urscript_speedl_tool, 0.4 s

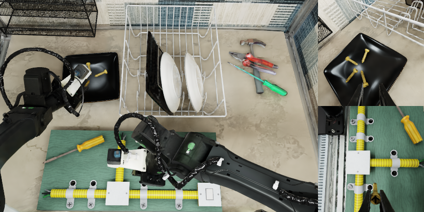R -41 724 145, -53 85 -4, 2 6 100, 14. L -227 775 420, 41 60 68, 72 24 -65, 23. Camera 881, 2 91 42, 100 -2 0

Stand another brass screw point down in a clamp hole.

speedl(in_tool([-0.054, -0.028, 0.036, -0.05, -0.05, -0.03]), a=5) # right
rq_move(255) # right
speedl(in_tool([0.029, -0.144, 0.178, -0.72, -0.43, 0.20]), a=5) # left
rq_move(194) # left
